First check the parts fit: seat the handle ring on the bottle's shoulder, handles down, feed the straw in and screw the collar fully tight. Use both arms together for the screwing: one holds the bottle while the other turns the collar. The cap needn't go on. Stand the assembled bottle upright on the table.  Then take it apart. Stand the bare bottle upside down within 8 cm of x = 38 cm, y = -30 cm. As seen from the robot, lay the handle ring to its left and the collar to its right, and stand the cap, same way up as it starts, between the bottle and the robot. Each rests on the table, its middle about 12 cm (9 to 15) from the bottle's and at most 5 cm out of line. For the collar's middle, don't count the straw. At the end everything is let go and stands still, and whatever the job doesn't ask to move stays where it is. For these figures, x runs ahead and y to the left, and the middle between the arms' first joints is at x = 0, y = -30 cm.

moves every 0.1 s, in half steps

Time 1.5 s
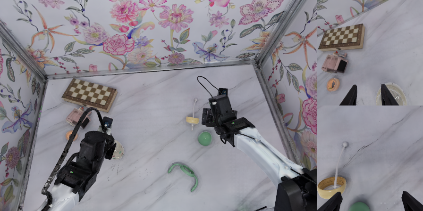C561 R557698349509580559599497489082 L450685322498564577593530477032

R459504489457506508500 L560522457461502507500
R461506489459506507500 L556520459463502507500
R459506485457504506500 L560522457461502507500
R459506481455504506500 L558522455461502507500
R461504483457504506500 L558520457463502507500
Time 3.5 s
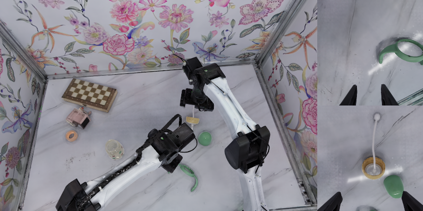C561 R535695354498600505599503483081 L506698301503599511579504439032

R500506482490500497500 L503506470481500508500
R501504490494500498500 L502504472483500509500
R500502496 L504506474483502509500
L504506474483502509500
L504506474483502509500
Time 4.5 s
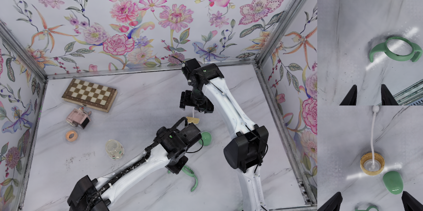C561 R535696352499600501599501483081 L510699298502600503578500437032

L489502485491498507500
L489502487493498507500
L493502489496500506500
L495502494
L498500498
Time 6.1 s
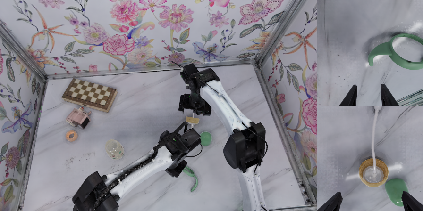C561 R535704353500600500599500483081 L509709296498600499579501438032

R504512494 L508534503
R505512492 L506532501
R505512492 L504528500
R505510492 L502528498
R502506494 L502528498
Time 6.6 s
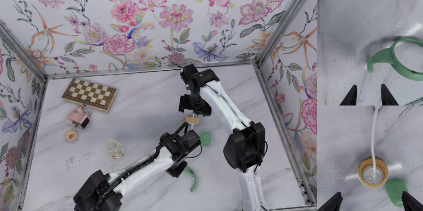C561 R535705352500600499599500483081 L510712297499600499579501438032

R502504496 L502530498
R502502498 L500524498
L500518498
L500514496
L500512496
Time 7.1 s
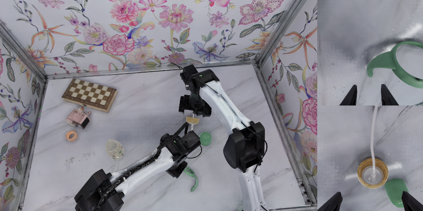C561 R535705352500600499599500483081 L510714297499600499579500438032

L498512496
L498508496
L500506498
hold
hold
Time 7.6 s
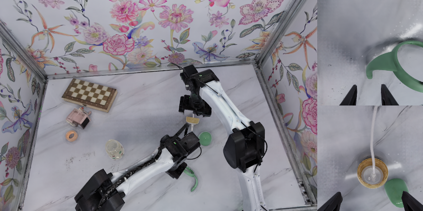C561 R535705352500600498599499483081 L510716296499600499579500438032

hold
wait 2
R500504502500504500500 L500504500
R502510504500506500500 L500510500
R503526506502510500500 L500522500
R503540508502512500500 L500534500
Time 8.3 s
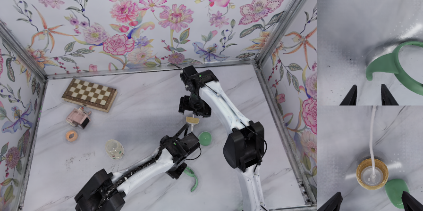C561 R535708351501600497598499482081 L510717296499600499579500438032

R503554508502510500500 L502538500
R501554512504508502500 L504538502
R501550514506506502500 L506528504
R499546514506504502500 L506518504
R499534514506504502500 L506510504
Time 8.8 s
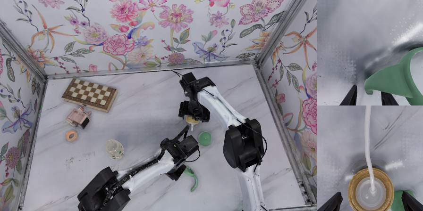C561 R536717351501600496598498479081 L510723296499600499579500438032

R499524514506504502500 L504506502
R499514512506504502500 L502504502502498500495
R501510508 L500504502500500500495
R501508506502504500495 L500504500500500500491
R502504504502504500495 L500504502500500500491
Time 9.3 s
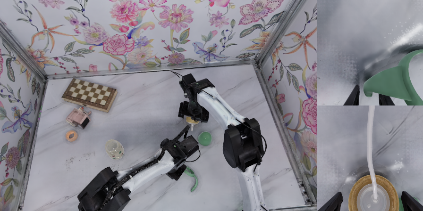C561 R535719352501600498598499479079 L510723296499600500579500439023

R502502504502504500491 L498504502500500500491
R501502506502502500491 L498502502500500500491
R502502504502502500491 L498502500500500502491
R504502504502502500491 L500500500500500500493
R504502502502500500491 L500492500500500500495
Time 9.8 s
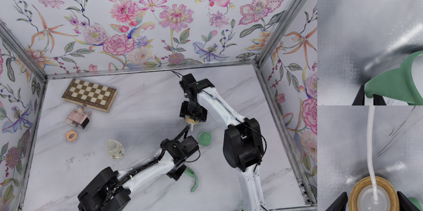C561 R535720353500600498597499478065 L510724296499600499579500439010

R504502500500500500491 L500482502500500500495
R502492500500500500491 L492458501502500498495
R500482500502498500491 L484434501504500496506
R500458500504498502495 L456414502513502489500
R500434502506498502495 L429396504522504482500
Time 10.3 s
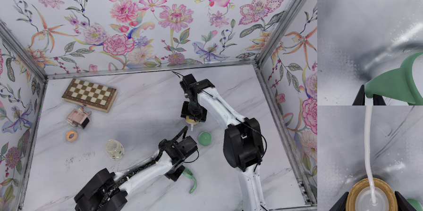C561 R536720352501600498597499477060 L506720294500600499579500438010

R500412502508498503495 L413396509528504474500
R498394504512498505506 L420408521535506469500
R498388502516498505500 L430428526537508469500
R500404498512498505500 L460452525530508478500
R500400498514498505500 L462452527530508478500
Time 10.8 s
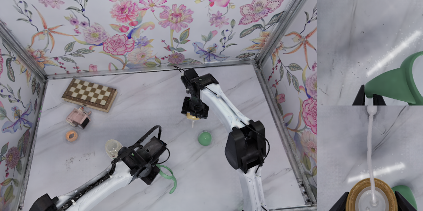C561 R536710353500600501597501477060 L488709293512599512578498438010

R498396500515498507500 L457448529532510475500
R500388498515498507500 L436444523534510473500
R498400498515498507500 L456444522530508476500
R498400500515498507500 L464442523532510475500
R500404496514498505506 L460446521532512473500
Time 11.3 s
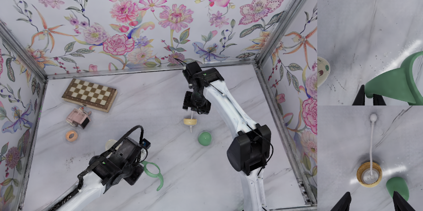C561 R535699354497600506597504477057 L476704295522594524577498437010

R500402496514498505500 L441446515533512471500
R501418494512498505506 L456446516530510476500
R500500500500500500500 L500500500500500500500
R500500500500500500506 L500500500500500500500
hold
